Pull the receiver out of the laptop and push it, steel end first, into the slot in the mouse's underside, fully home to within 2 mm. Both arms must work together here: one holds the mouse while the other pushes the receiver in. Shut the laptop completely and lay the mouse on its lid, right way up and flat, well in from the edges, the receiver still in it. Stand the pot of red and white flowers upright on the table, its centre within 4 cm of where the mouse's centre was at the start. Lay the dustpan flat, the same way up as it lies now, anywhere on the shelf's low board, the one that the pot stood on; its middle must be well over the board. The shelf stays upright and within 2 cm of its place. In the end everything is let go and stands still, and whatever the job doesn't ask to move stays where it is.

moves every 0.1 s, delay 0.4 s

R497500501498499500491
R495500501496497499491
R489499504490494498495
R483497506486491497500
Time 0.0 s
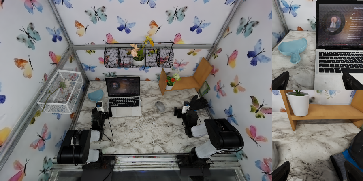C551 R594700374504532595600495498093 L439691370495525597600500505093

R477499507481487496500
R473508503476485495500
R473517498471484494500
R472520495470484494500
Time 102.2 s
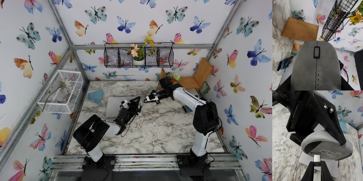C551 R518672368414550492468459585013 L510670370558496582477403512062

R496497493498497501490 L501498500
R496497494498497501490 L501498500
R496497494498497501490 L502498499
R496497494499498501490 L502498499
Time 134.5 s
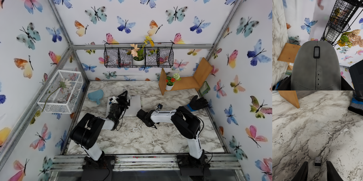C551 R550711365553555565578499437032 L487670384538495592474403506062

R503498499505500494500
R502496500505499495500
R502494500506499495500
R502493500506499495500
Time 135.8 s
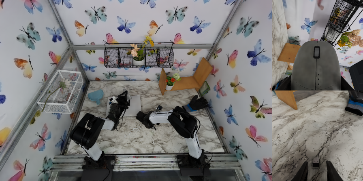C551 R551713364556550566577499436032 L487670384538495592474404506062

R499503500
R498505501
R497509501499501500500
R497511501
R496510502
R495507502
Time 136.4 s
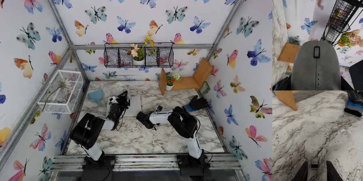C551 R552713364556549567577499436032 L487670384538495592474404506062

R494505503
R494504503
R494503503
R494503503
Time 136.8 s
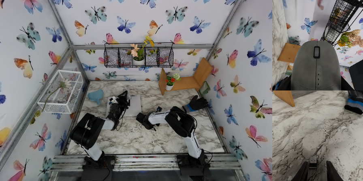C551 R552717364558548566576497435032 L487670384538495592474404506062

R494503503
R495503502
R495502502
R495502502
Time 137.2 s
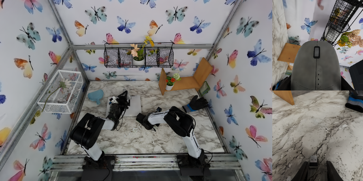C551 R552718364558548566576497435032 L487670384538495592474404506062

R495502501
R496502501
R496502501
R496502501
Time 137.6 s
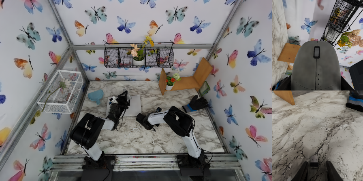C551 R552719364558548566576498435032 L487670384538495592474404506062

R496502500
R497502500
R499502499
R500502499
R500502499
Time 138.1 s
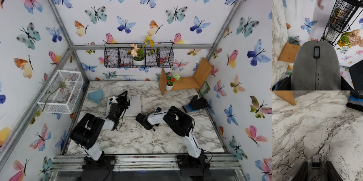C551 R551719365558548566576499435032 L487670384538495592474404506062

R500502499
R500502499
R500502499
R500502499
R500502499
R500502499
R500502499
hold
R500501499
hold
R500500499499499500500
hold
R500500499
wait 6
R500500499499499500491
R500500499499499500491
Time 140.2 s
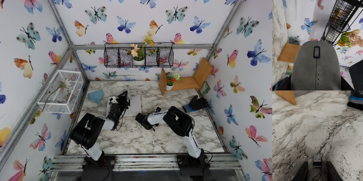C551 R551719365557548567576499435032 L487670384538495592474404506062

R501500498499499499482
R503499498499500499484
R504500498499500498487
R504500498499501498490
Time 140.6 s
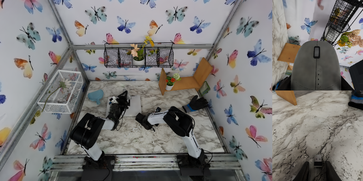C551 R550719365556548567577500436026 L487670384538495592474404506062

R504500499499501498495
R504500498499501498495
R504500499499500499495
R503500499
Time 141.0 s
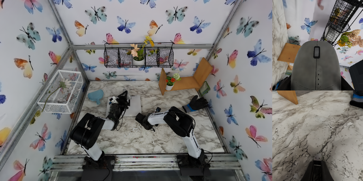C551 R550719365555549568577501436013 L487670384538495592474404506062

R503500499
hold
hold
hold
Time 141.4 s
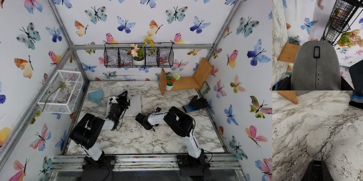C551 R550719365555549567577500436013 L487670384538495592474404506062

hold
hold
hold
R499500501501500500514
